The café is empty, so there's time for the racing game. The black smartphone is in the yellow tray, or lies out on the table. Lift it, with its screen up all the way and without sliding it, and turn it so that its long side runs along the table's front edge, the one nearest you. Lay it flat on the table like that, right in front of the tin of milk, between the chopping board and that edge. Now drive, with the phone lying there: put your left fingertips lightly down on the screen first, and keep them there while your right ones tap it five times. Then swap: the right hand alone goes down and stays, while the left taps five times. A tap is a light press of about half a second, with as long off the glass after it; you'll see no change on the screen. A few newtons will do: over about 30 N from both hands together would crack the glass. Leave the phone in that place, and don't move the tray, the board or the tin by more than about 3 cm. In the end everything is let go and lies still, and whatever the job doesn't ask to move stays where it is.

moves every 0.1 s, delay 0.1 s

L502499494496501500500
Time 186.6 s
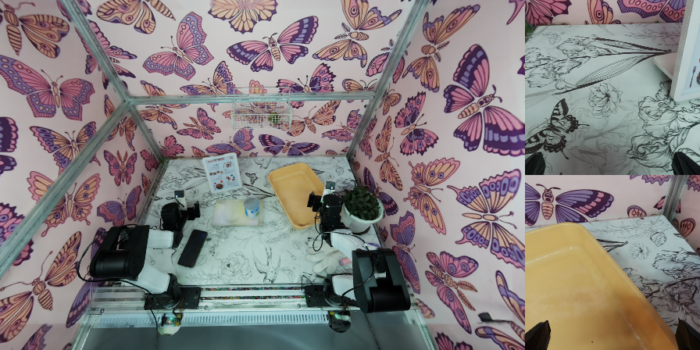C550 R567690379516538591599501483091 L406705379495541591600505504092

L504499487492502500500
L507497475486504501500
L510496467481505501500
L512501460475506502500
L514506456471507502500
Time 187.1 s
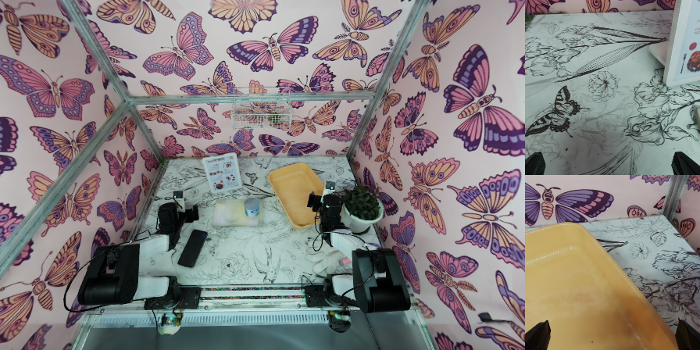C550 R567690379516538591599501483091 L408702372496550586600505501092

L515511453469508502500
L514514449467508502500
L514515447467508502500
L514512446468508501500
L514510446469508501500
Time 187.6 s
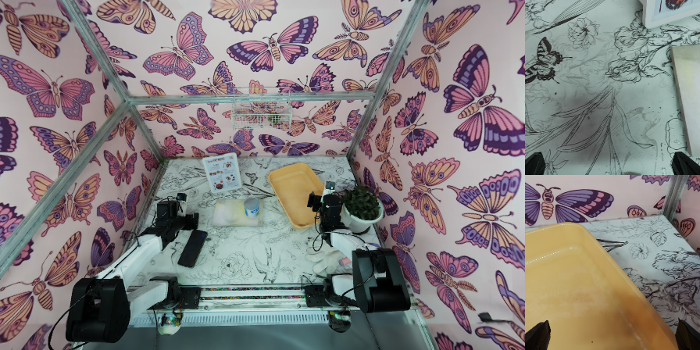C550 R567690379516538591599501483091 L412703358501575566599506491092

L513508446470508501500
L513507448471507502500
L511507452474507502500
L508505461479505501500
L505506467482503501500
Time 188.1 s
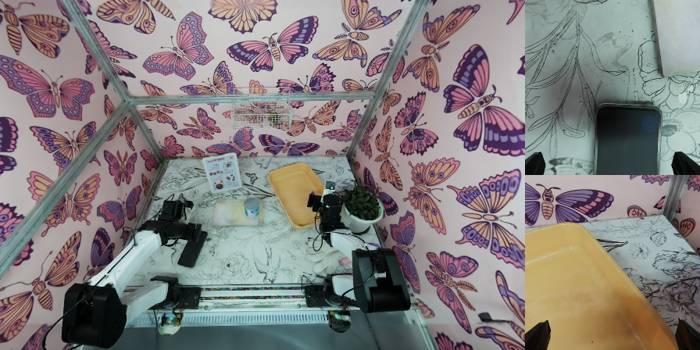C550 R567690379516538591599501483091 L417706341505592538598503481092

L505506472484503501500
L505504477486503500500
L504501483489502500500
L504500487493501500500
L504501489496501500500
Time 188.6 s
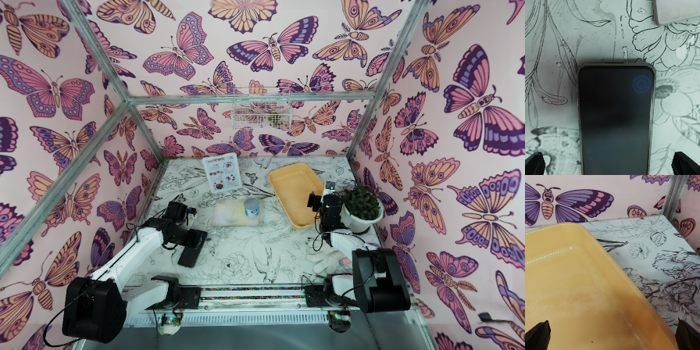C550 R567690379516538591599501483091 L419709333505597522597501477092

L504502490
L503504489
L502506487
L501505489
L501502492
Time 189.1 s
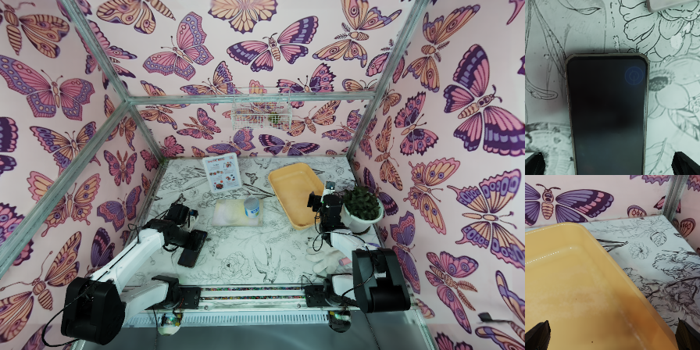C550 R567690379516538591599501483091 L420710331505598520597500475092

L501500495
L501500495
L500500495
L500501495
L500501495
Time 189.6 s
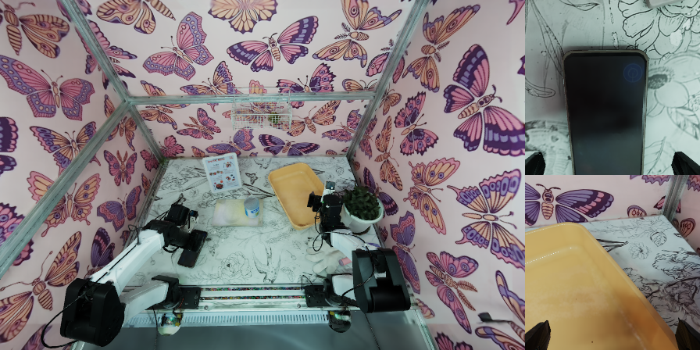C550 R567690379516538591599501483091 L420710330505598521597500476092

L500501495
L500501496
L499501497
L499501498
hold
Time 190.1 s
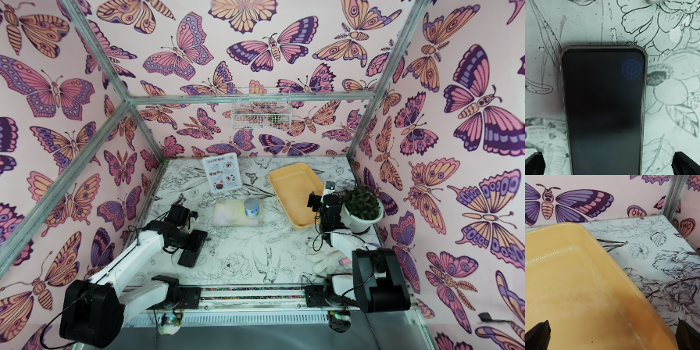C550 R567690379516538591599501483091 L420710329505598520597500476092

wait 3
L496503500
L493507500
L491511501
L491513504
L499513506
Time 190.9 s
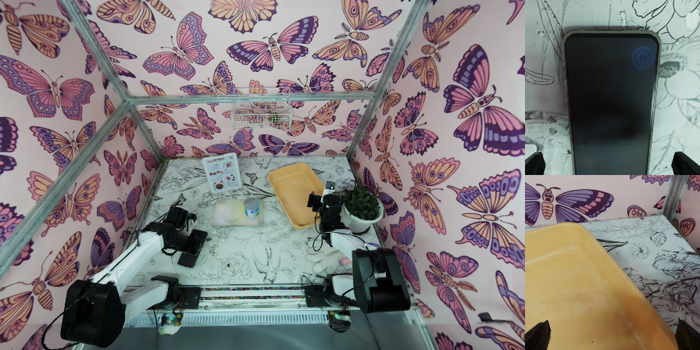C550 R567690379516538591599501483091 L418713327504598517598500478092

L506513506502502499500
L507509507502502499500
L506508507503502499500
L504508508
L503507506
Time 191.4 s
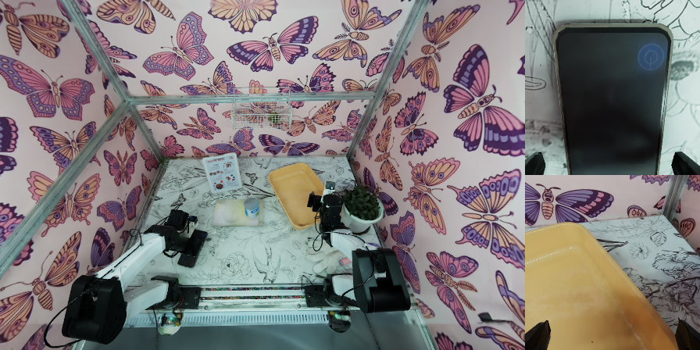C550 R567690379516538591599501483091 L418718327504598518597500477092

L503507506
L503507507
L503507506
L502507505
L502507506
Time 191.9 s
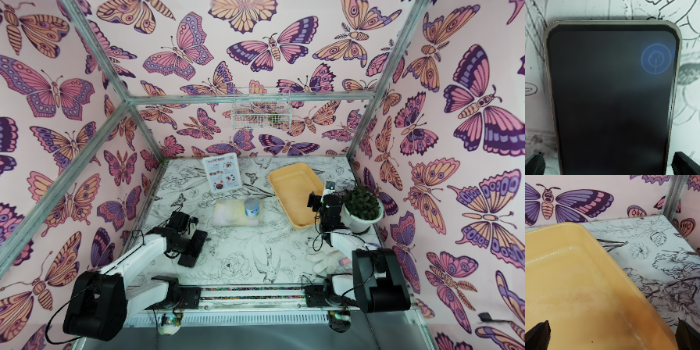C550 R567690379516538591599501483091 L418720327504598518597500477092

L503505506
L502503505
L502501505
L502501505
L502501504
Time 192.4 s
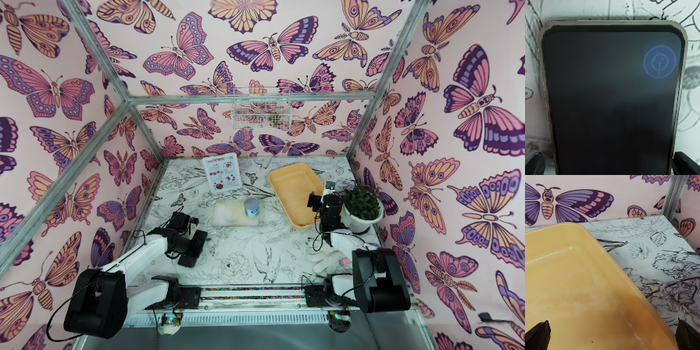C550 R567690379516538591599501483091 L418722328504598519597500477092

L502501504
L502501503
L502501502
hold
hold
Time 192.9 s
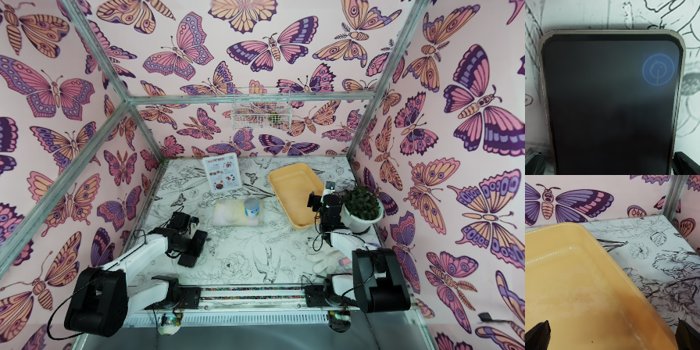C550 R567690379516538591599501483091 L418722329505598520597500476092

hold
hold
L500500500499499500495
L500500500499499500495
L500499500499499500492
L500499499499500500492
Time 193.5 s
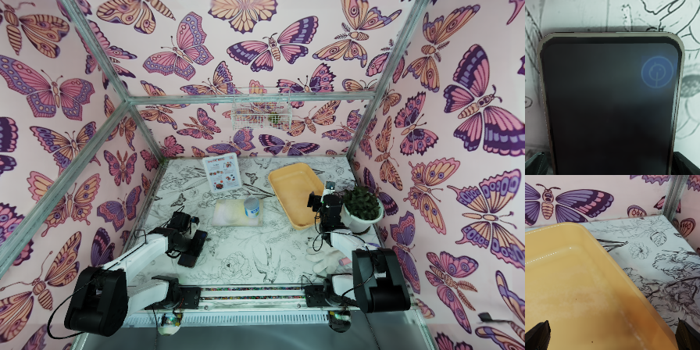C550 R567690379516538591599501483091 L418722329505598520597500476087

L500499499499500500492
L500499499499500500492
L500500499499500500492
L500500499499500500492
L500500499499500500492
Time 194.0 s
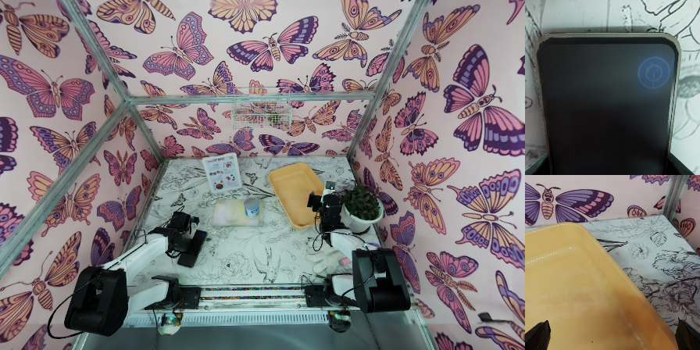C550 R567690379516538591599501483091 L418722329505598520597500477076

L500499499499500500495
L500499499499500500495
L500495499500500500506
L500490500
L500482500500501500500
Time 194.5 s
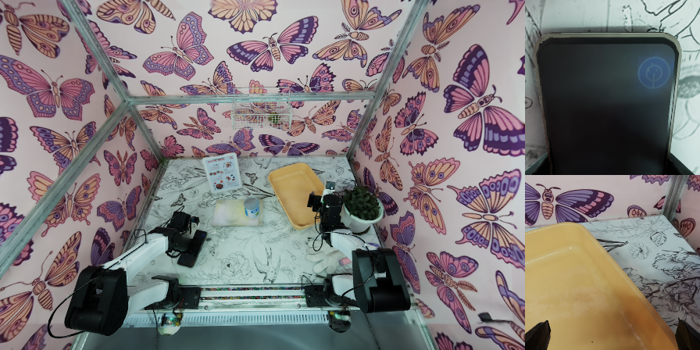C550 R567690379516538591599501483091 L418722329505598519597500477076

L500475501501503500500
L502466505503508499500
L503461508505513499500
L514461508505520499500
L524465506504524500500
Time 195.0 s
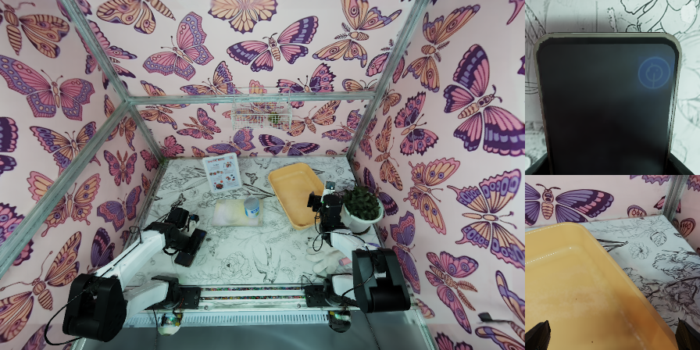C550 R567690379516538591599501483091 L419714328507599516595498470076

L536475505503527500500
L542484505503528500500
L529491506503519499500
L529493508503518499500
L534491512505519498500
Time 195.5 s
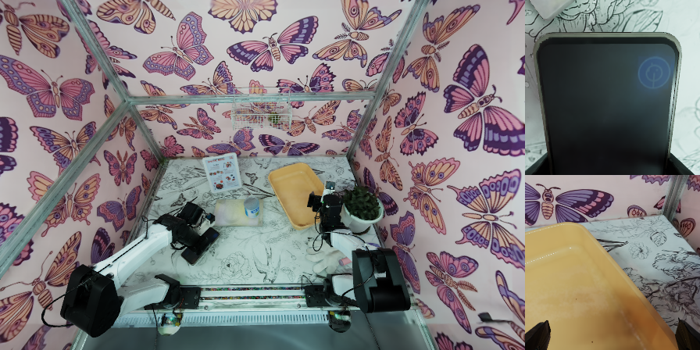C550 R567690379516538591599501483091 L432708327511599511581498442076

L530491514506516498500
L534491515507518497500
L538491515507519497500
L533490516507516497500
L538490517507518496500
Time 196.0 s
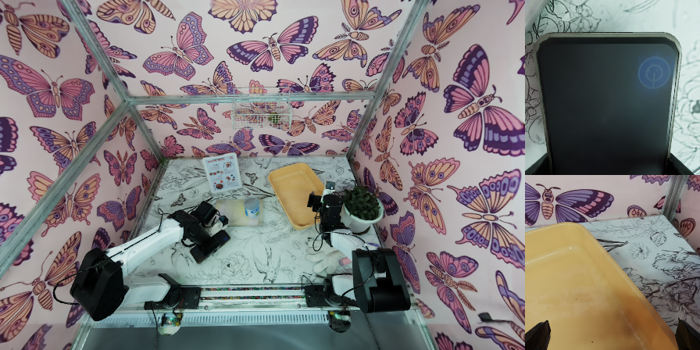C550 R567690379516538591599501483091 L443709327512599506566497425076

L540491517507520495500
L533492515507516496500
L538492514506519495500
L541492514506520495500
L536492514506517495500
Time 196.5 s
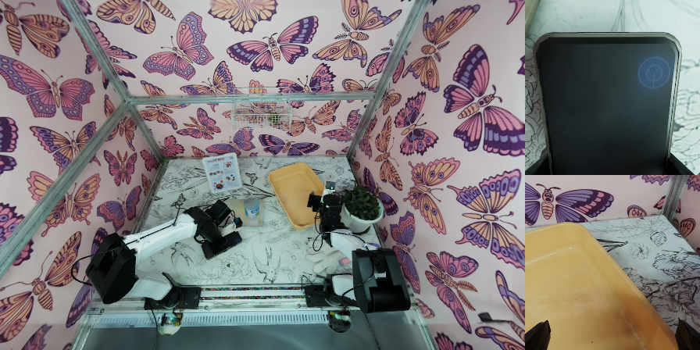C550 R567690379516538591599501483091 L455709329514599504548497412076

L540493512505519495500
L542493511505521495500
L536493511505518495500
L539494511504520494500
L541495511504521495500
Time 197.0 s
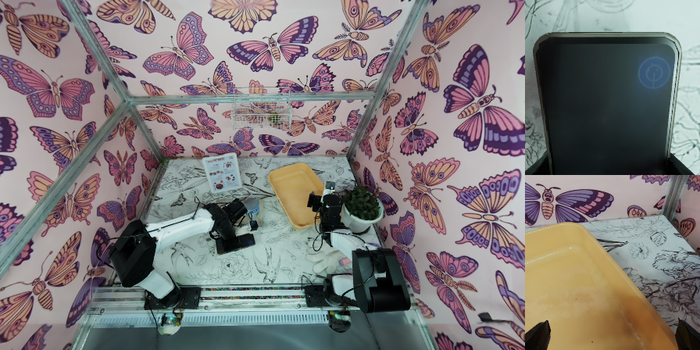C550 R567690379516538591599501483091 L468710330515599501527497404076

L535494511504518495500
L534498507503518495500
L531502506503518495500
L528510507503514496500
L524514506503510495500
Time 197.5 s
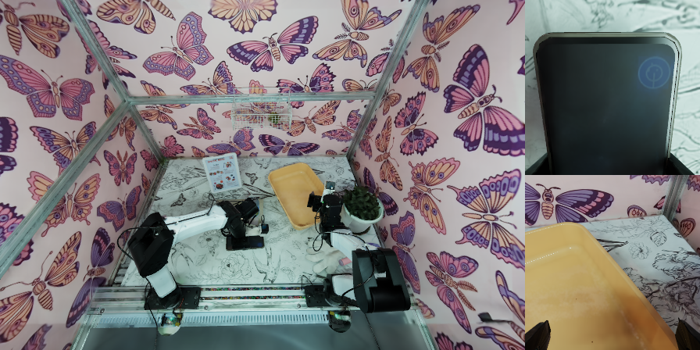C550 R567690379516538591599501483091 L479713332516599497506496400076

L517511507504505495500
L513508508504503494500
L510509506503502495500
L507508504503502496500
L506508503502502496500
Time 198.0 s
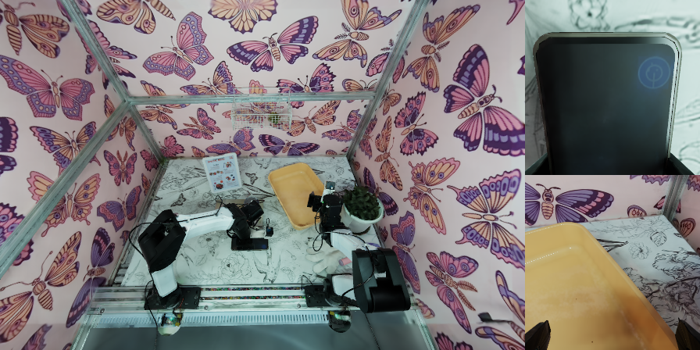C550 R567690379516538591599501483091 L482718333517599497502497400076

L506507503502502496500
L506505503502502496500
L506506503502502497500
L506507503502502497500
L506507503502502497500
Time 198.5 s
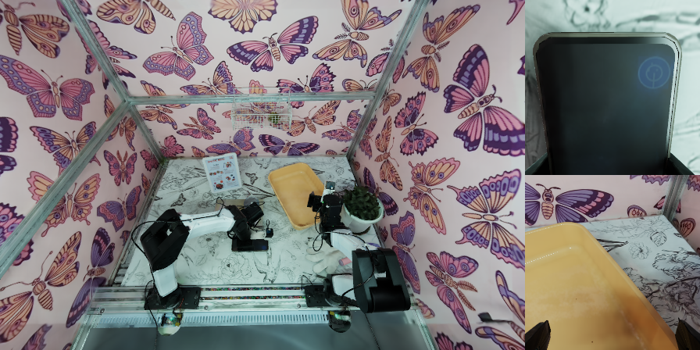C550 R567690379516538591599501483091 L483721333517598498502497400076

L505506502502502497500
L503505501501502497500
L502504500501502498500
L501504500
L501504500
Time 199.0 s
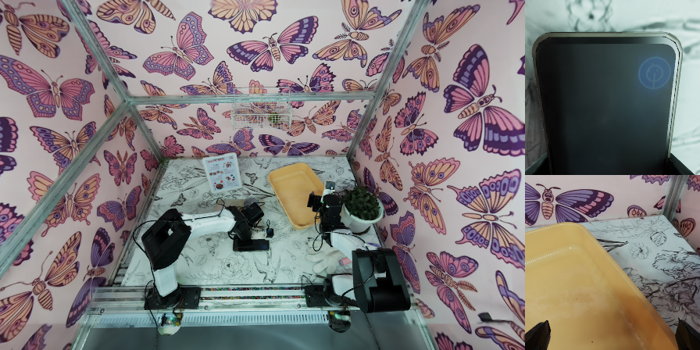C550 R567690379516538591599501483091 L483722333519598499502498400076

L501504500
L501504500
L501504500
L501504500
L501502500500501499516
L500500500500500500516
L500498500500500500511
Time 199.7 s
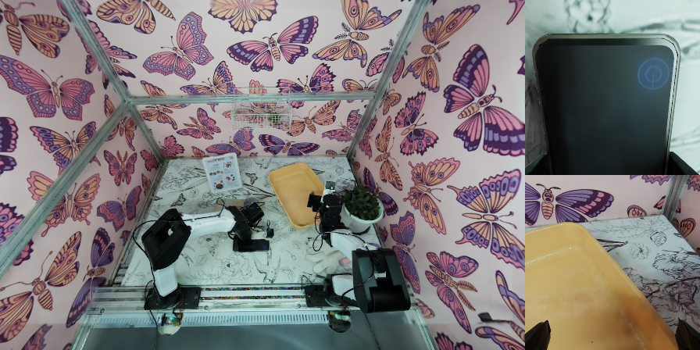C550 R567690379516538591599501483091 L484722333519598499501498400085

L499496500
L499491500
L499486500
R493499496499496500481 L500476501
R485498491499492499481 L501467501
R473498484498486498472 L502467503503494496500
